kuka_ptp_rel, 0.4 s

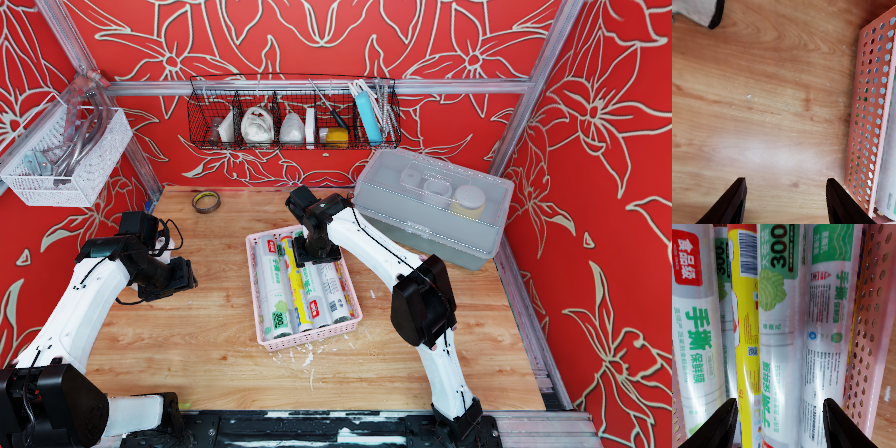R joints 42 122 116 -69 -1 25, 358 6 140, 19 19 -96, 28 -95 -13, 58. L joints 5 76 67 -66 7 -12, 270 307 160, 28 -10 -96, 25 -95 17, 58. Camera -138 -59 874, 64 1 -77, 0 -100 -1

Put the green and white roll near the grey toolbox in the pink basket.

R: PTP_REL {A1 -13.41, A2 -8.52, A3 -9.13, A4 2.73, A5 -4.56, A6 -10.43}
R: GRIP(58.3)
L: PTP_REL {A1 0.00, A2 0.00, A3 0.00, A4 0.08, A5 0.00, A6 0.00}
L: GRIP(57.8)
